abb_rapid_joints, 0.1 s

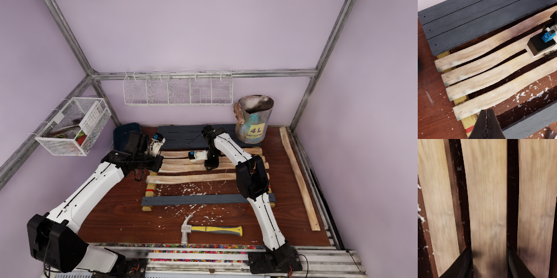R joints 25 138 124 -73 -13 -62, 426 -67 63, -3 22 -97, 100 -4 -4, 35. L joints -21 88 79 -45 3 5, 376 151 208, 52 -25 -81, -45 -89 -1, 0. Camera -85 -61 878, 65 -2 -76, -5 -100 -2
T_ROB_R: MoveAbsJ [24.7,137.6,124.1,-72.7,-12.7,-62.4], vmax, fine, tool0;
T_ROB_R: g_MoveTo 35.0;
T_ROB_L: MoveAbsJ [-21.3,87.6,78.8,-45.0,2.6,4.9], vmax, fine, tool0;
T_ROB_L: g_MoveTo 0.0;

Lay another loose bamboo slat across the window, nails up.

T_ROB_R: MoveAbsJ [25.2,136.5,124.4,-73.4,-13.2,-62.9], vmax, fine, tool0;
T_ROB_R: g_MoveTo 0.0;
